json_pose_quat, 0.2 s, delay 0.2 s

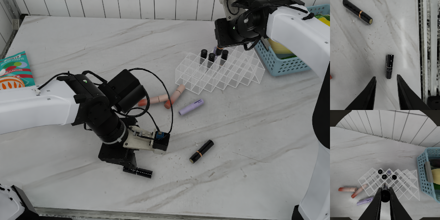R 481 -139 173, 59 24 -77, 31 -95 -6, 19. L 169 78 72, -2 -30 -96, -99 12 -2, 43. Camera -149 -21 728, 57 4 -82, 6 -100 -1
{"right": {"position": [0.481, -0.139, 0.173], "rotation": [0.080, -0.931, -0.138, -0.329], "gripper": 0.019}, "left": {"position": [0.169, 0.078, 0.072], "rotation": [0.106, 0.654, -0.742, 0.106], "gripper": 0.043}}

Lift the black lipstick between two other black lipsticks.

{"right": {"position": [0.487, -0.149, 0.154], "rotation": [0.048, -0.934, -0.127, -0.331], "gripper": 0.011}, "left": {"position": [0.158, 0.089, 0.066], "rotation": [0.099, 0.640, -0.758, 0.081]}}
